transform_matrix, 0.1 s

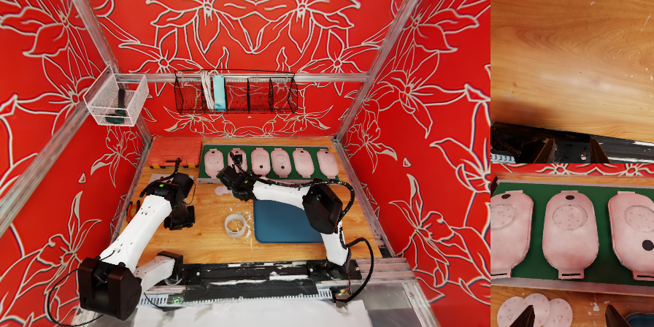R 371 58 122, 79 2 -61, 3 -100 0, 58. L 146 265 119, 0 0 -100, 18 -98 0, 31. Camera -150 61 856, 63 -4 -78, -3 -100 2
right matrix: 0.611 0.026 0.791 0.371 0.019 -1.000 0.018 0.058 0.791 0.004 -0.612 0.122; gripper: 0.058
left matrix: 0.984 0.177 -0.003 0.146 0.177 -0.984 -0.005 0.265 -0.004 0.004 -1.000 0.119; gripper: 0.031

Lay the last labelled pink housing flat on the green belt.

done
